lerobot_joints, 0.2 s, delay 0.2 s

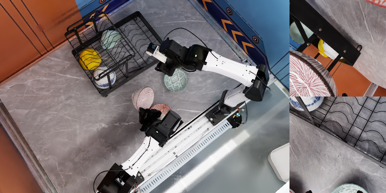R joints 30 80 78 -56 1 4, 308 -129 234, 48 25 -84, 45 -89 -1, 39. L joints -75 83 52 -32 -53 77, 208 43 152, 84 -4 -54, -34 73 -59, 6. Camera -53 215 1426, 23 -17 -96, -60 -80 0
{"right_j1.pos": 30.2, "right_j2.pos": 80.5, "right_j3.pos": 78.4, "right_j4.pos": -55.7, "right_j5.pos": 1.2, "right_j6.pos": 3.6, "right_grip.pos": 42, "left_j1.pos": -75.0, "left_j2.pos": 83.5, "left_j3.pos": 51.9, "left_j4.pos": -32.2, "left_j5.pos": -52.9, "left_j6.pos": 76.5, "left_grip.pos": 7}

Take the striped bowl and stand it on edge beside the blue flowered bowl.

{"right_j1.pos": 39.8, "right_j2.pos": 82.2, "right_j3.pos": 88.7, "right_j4.pos": -72.3, "right_j5.pos": 2.0, "right_j6.pos": 12.9, "right_grip.pos": 42, "left_j1.pos": -75.6, "left_j2.pos": 83.4, "left_j3.pos": 53.3, "left_j4.pos": -27.5, "left_j5.pos": -57.0, "left_j6.pos": 76.1, "left_grip.pos": 0}
